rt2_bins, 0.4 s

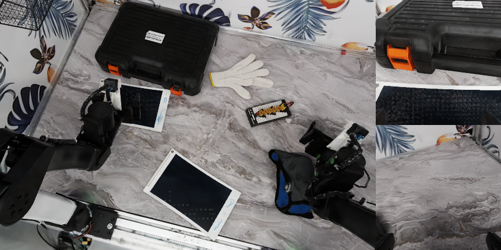R 397 -346 69, 91 -17 -38, -25 -96 -14, 93. L 382 290 58, 91 8 -40, 8 -100 -3, 93. Camera 93 9 752, 32 8 -94, 23 -97 0

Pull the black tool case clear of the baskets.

0 107 135 132 130 151 117 130 124 121 116 61 161 148 94
